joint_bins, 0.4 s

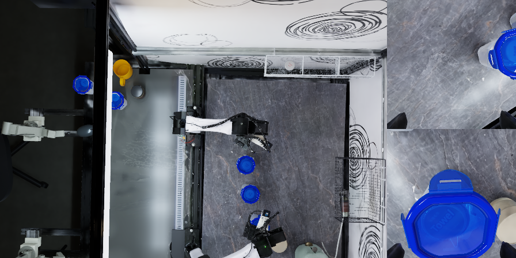R joints 23 100 90 -76 0 -52, 309 -173 163, 7 3 -100, 96 -27 6, 94. L joints -2 74 79 -76 11 31, 261 261 233, 29 -21 -93, -57 -82 1, 94. Camera 23 256 2016, -1 2 -100, 100 2 -1

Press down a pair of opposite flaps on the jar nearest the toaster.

128 129 128 128 129 129 255 128 128 128 128 128 128 255
